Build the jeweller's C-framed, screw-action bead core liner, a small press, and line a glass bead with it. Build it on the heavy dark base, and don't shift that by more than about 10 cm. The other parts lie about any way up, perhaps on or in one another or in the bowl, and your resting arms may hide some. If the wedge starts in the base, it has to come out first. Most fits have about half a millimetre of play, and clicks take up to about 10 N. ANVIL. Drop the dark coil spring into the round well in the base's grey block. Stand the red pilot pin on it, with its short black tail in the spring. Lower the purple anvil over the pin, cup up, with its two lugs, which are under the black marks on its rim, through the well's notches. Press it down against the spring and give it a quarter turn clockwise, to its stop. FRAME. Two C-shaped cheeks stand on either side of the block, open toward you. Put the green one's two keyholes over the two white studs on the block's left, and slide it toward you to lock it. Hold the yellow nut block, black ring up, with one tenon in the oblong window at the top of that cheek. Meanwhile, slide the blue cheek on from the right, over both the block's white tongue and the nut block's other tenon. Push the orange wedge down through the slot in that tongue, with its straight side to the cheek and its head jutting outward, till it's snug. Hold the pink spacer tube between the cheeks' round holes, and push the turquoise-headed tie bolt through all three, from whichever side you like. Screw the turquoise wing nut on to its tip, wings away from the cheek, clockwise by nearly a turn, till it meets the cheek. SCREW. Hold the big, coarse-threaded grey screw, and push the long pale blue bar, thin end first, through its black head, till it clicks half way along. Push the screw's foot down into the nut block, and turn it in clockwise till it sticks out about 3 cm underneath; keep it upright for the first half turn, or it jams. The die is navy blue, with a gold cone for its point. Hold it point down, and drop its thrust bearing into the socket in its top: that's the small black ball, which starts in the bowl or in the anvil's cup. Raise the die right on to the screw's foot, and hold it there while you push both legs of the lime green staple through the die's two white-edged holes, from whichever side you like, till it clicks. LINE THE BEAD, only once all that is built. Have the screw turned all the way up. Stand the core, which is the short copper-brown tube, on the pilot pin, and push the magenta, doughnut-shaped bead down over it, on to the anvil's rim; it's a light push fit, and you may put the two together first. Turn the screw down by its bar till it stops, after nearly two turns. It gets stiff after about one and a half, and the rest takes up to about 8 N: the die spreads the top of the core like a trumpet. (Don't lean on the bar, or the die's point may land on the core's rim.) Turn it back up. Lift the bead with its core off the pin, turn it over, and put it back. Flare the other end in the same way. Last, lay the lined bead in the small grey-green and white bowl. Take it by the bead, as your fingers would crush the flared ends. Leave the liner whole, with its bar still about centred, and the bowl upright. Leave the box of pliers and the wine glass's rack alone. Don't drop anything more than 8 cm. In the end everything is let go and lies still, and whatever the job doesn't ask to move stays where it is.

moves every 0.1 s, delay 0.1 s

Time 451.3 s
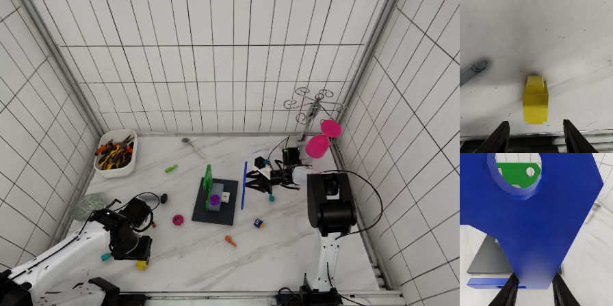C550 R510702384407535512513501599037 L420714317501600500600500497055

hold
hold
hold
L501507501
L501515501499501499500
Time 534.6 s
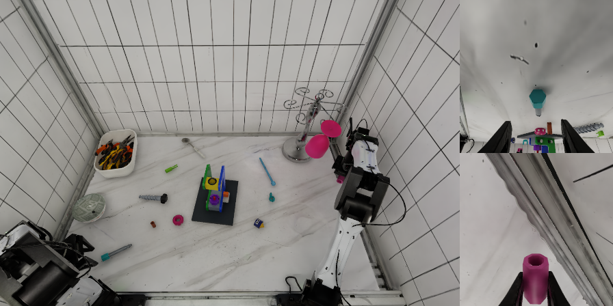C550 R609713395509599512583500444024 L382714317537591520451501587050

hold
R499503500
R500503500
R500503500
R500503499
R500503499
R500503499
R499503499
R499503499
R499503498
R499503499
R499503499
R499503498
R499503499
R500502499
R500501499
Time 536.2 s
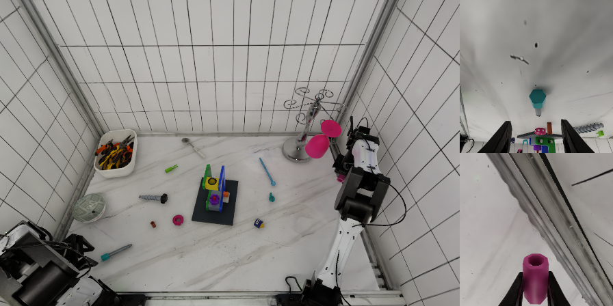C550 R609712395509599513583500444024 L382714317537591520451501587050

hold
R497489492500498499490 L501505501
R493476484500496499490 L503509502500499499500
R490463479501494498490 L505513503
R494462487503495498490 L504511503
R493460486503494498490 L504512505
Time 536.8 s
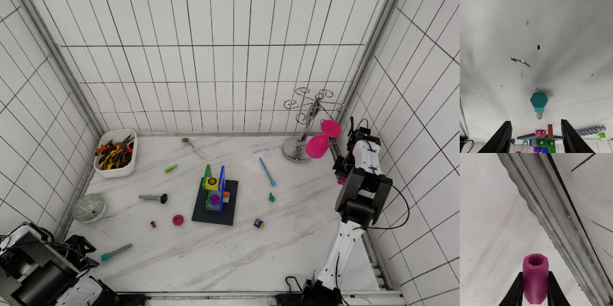C550 R606708390508599512584499446024 L383716317538591519451502587050

R491464482501494498490 L503513506502498500500
R488464476500493499490 L506516506
R491471482500494499490 L504512506
R491468482501494499490 L503511507
R490468480500493499490 L503512508502498499500
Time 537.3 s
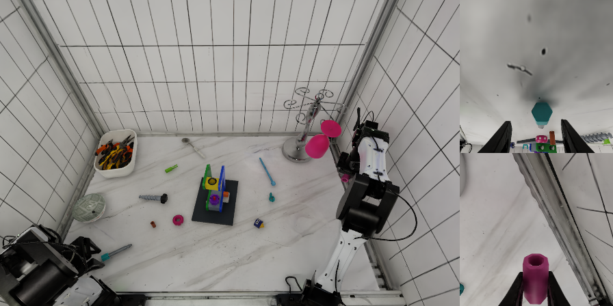C550 R604694384509598515587499451024 L385721318537591519451502587050

R488464476500493499490 L505514508502498498500
R490470481500494499490 L504511506502498498500
R489469480500494499490 L501506506
R489469479499493499490 L500503505
R487464476499493499490 L501502504
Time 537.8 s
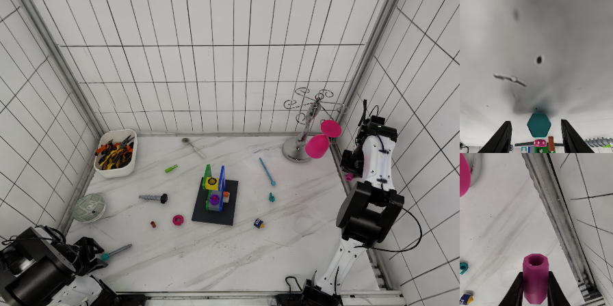C550 R601683377510598516590498457024 L385724319538590520450501587050

R490468482501494499490 L502502503
R487464483502492498490 L503502502
R483463483502490498490 L502502501
R479460481502489498490 L502501501
R483468486502491498490
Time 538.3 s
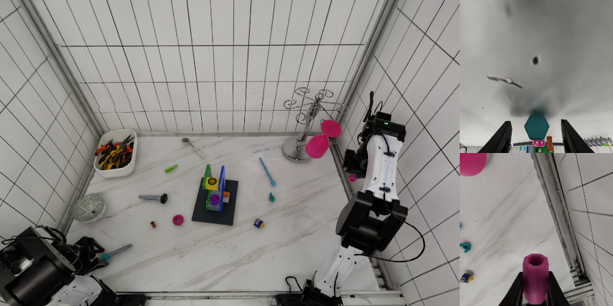C550 R597672369510598516593496464024 L386725320538590522449501586050

R474471489503487497490
R466476491502484497490
R464478493502482497490
R460484495501481496490
R459491498501480496490
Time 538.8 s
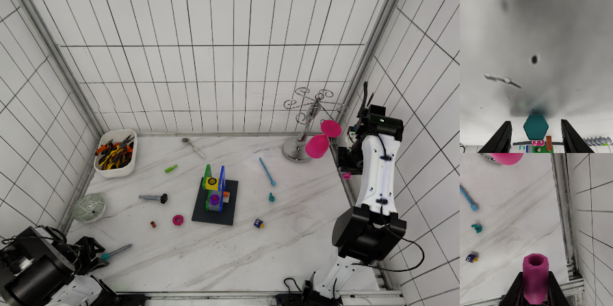C550 R586662365510597520598495480024 L386725320538590522449501586050

R464496500500483496490
R464500503501482496490
R465501507502482495490
R468501508503484495490
R466500511504483495490
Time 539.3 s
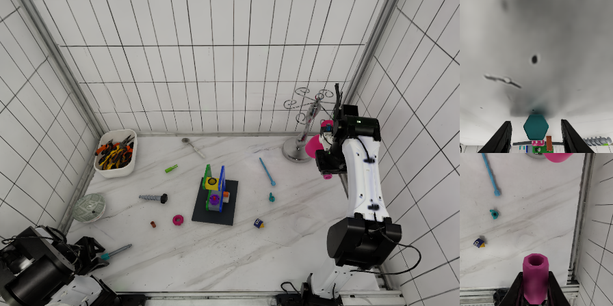C550 R570662365507597521600492504024 L386725320538590522449501586050

R465501512505482494490
R468501512505484495490
R465501513505483495490
R465500514506482495490
R467500513505484495490
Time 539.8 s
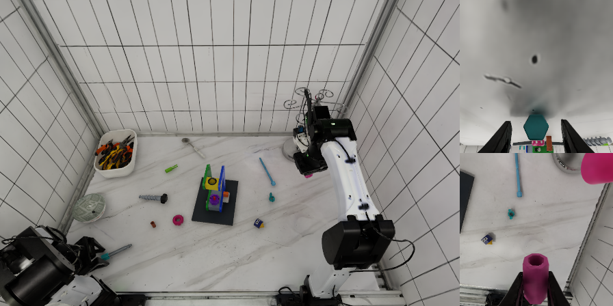C550 R555664368505597525596488526024 L386725320538590522449501586050

R465502513505483495490
R464503514505482495490
R466505514504484495490
R464507515503483495490
R462510517503482494490
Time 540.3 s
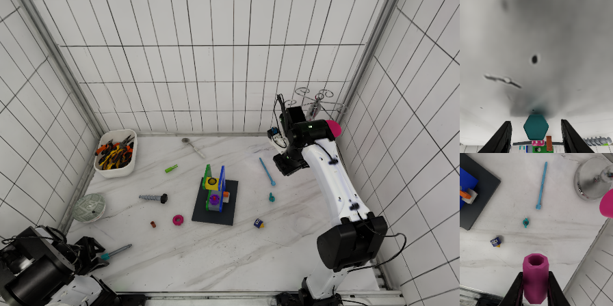C550 R540664370502595530587483547024 L386725320538590522449501586050

R465509517503483495490
R462506518504483495490
R460504519505482495490
R462502519505483496490
R460503519505482496490
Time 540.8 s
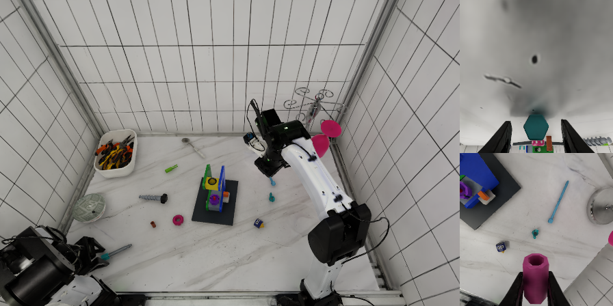C550 R526668373500595530573479565024 L386725320538590522449501586050

R459503519505482496490
R462503517505483496490
R459504517505482496490
R458504517505481496490
R460503517505483496490
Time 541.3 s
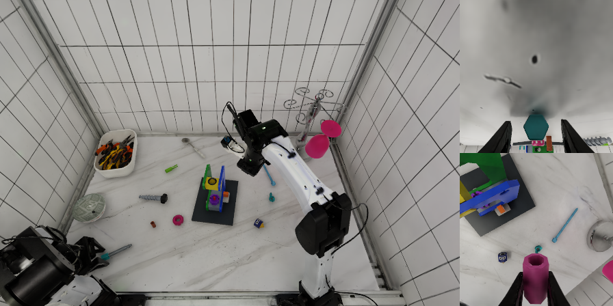C550 R512669377497595532556475579024 L386725320538590522449501586050

R458504516504482496490
R457505515504481496490
R461505513503482496490
R464507509502483495490
R468507508502485495490
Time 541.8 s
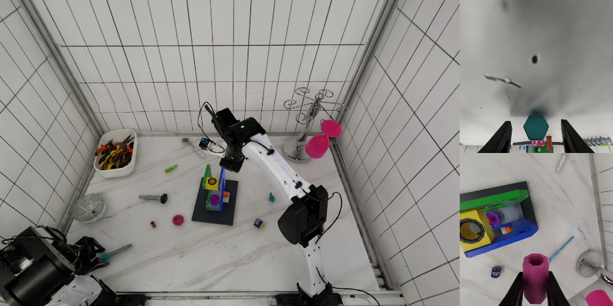C550 R496670382492593535536470588024 L386725320538590522449501586050

R471507507502486496490
R475508505501488496490
R480508504501490496490
R486506503500493497490
R488508502500494497490
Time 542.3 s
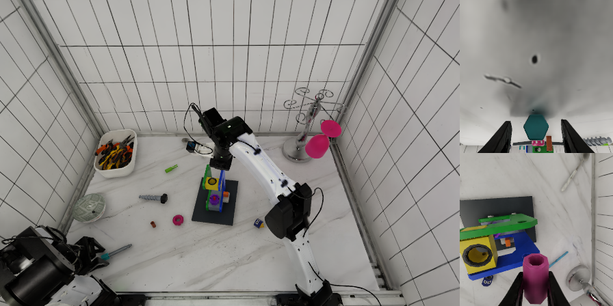C550 R487671384489593536522467592024 L386725320538590522449501586050

R489510502500495498490
R488512502500495498490
R487513503500495498490
R486516504500495498490
R486516505501496498490
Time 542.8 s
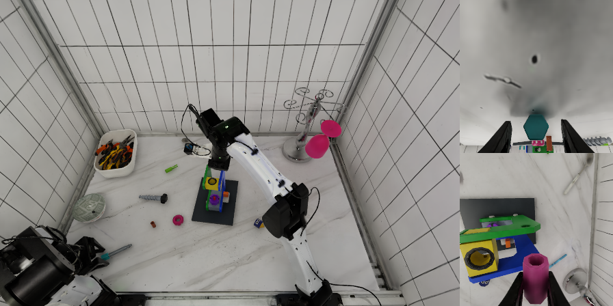C550 R485672384490593535517467593024 L386725320538590522449501586050

R487512505501497499490
R489510504
R491510504
R492509504
R492508504
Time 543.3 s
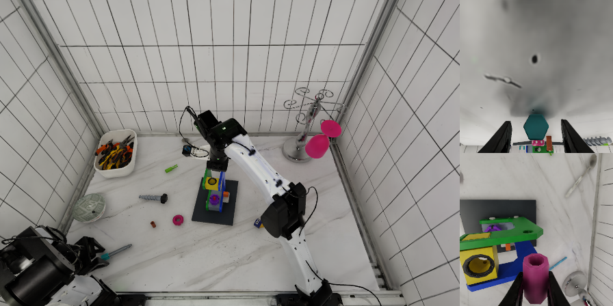C550 R484674384489593535515467593024 L386725320538590522449501586050

R492508504
R493507503
R495503502
R497498502
R500496502
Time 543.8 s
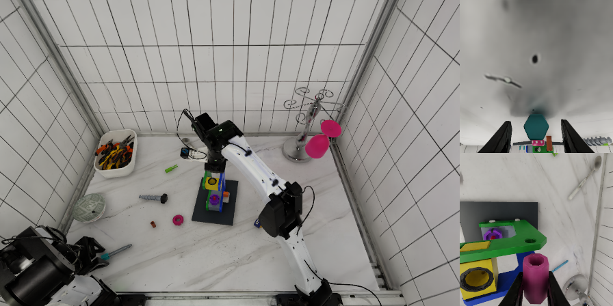C550 R482677385490593534513467594024 L386725320538590522449501586050

R500497501
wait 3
R501501498
R502503497
R502506497
R503505497
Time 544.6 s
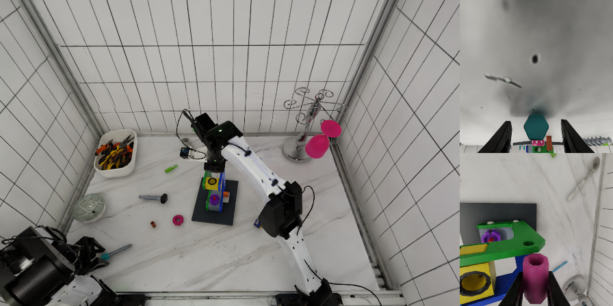C550 R482678385490593534513467594024 L386725320538590522449501586050

R502496498503500502490
R501492498504500502490
R501490499504500503490
R501488499504500503490
R501491498503500502490
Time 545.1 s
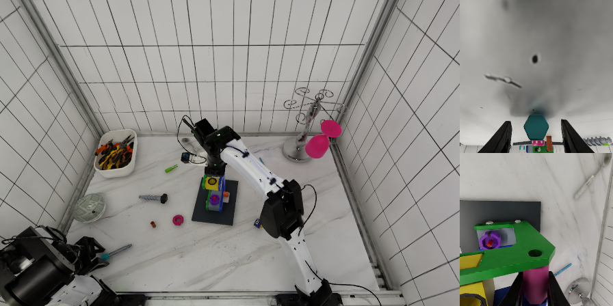C550 R482683385491594534513468594024 L386725320538590522449501586050

R502493498502500502490
R502492497502500502490
R502493497502500502490
R502493497502500503490
R502493497502500502490
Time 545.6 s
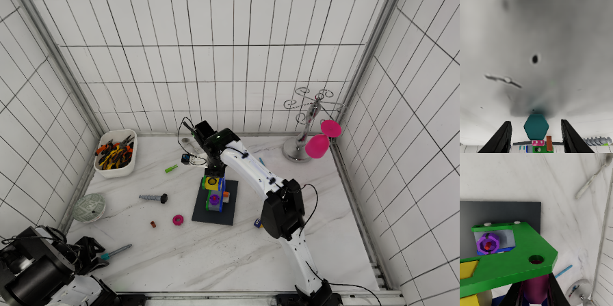C550 R482685386491594534513467594024 L386725320538590522449501586050

R502493497
R502494497
R502494497
R502494497
R502494497
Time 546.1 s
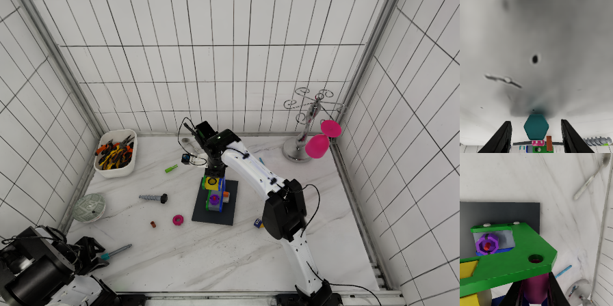C550 R482685386490593535513466593025 L386725320538590522449501586050

R502494497
R502494497
R502496497
R501498498
R501500498
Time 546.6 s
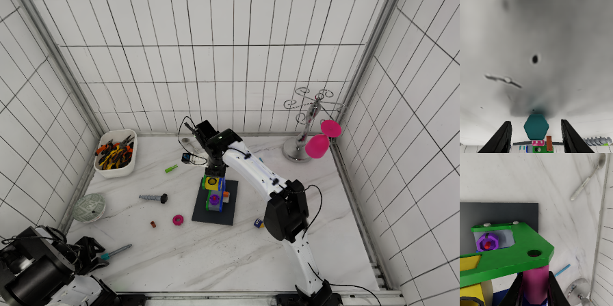C550 R482683385490593536513465593025 L386725320538590522449501586050

hold
hold
hold
hold
hold
L500500500500500500460
